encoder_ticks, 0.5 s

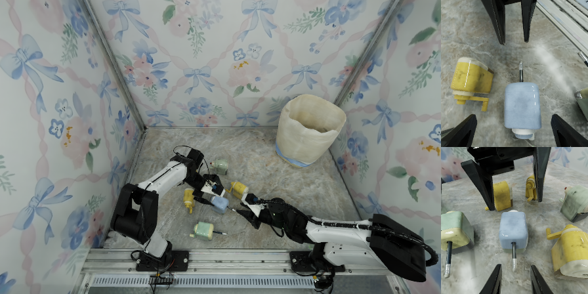R joints 58 69 17 28 -4 -2, 176 -9 110, 43 80 -41, 88 -47 0, 29. L joints -20 91 62 -54 43 100, 230 96 118, -19 -66 -73, -86 47 -21, 80. Camera -123 75 882, 63 0 -78, 0 -100 0
2705,2834,2244,2370,2007,2024,29,1823,3086,2755,1429,2535,3185,80

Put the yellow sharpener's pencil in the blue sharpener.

2702,2823,2233,2326,2000,2022,30,1825,3062,2767,1423,2554,3184,81
